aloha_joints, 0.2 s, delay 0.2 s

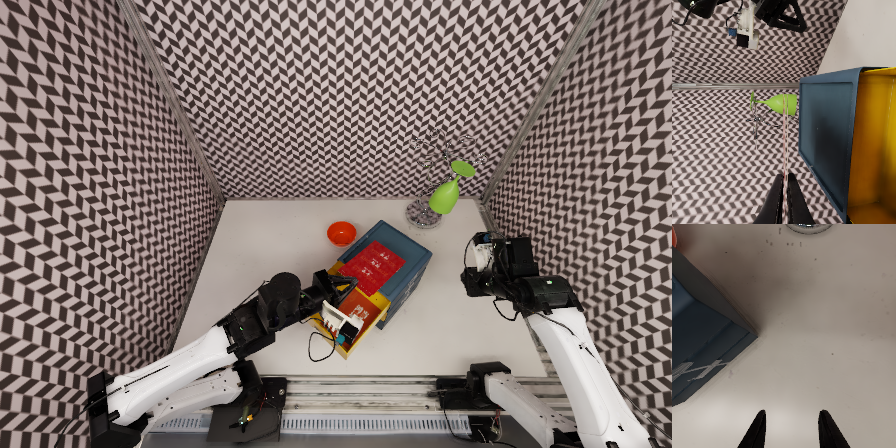R joints 5 53 60 -62 -1 0, 234 -284 232, 56 6 -83, 9 -100 -1, 30. L joints -56 48 42 -6 3 88, 180 29 312, 50 -84 -21, -16 15 -98, 2. Camera -113 55 889, 63 2 -78, 1 -100 -2
[-0.984, 0.831, 0.740, -0.110, 0.051, 1.538, 0.03, 0.090, 0.922, 1.051, -1.090, -0.009, 0.004, 0.32]

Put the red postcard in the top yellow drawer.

[-1.023, 0.627, 0.804, -0.508, 0.027, 1.500, 0.00, 0.090, 0.922, 1.051, -1.090, -0.009, 0.004, 0.32]
